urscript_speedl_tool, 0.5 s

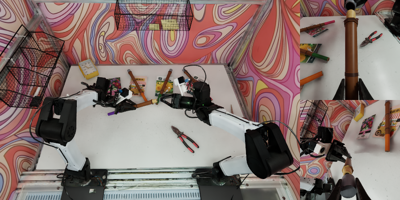R 69 657 454, -89 29 35, 42 79 44, 21. L -78 725 459, 93 37 -1, -1 1 -100, 19. Camera 854, 1 82 57, 100 -1 0

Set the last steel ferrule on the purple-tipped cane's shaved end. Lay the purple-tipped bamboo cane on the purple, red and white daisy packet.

speedl(in_tool([-0.023, -0.002, 0.005, 0.00, 0.37, 0.01]), a=5) # right
rq_move(255) # right
speedl(in_tool([-0.001, 0.000, 0.000, 0.00, 0.00, 0.00]), a=5) # left
rq_move(255) # left
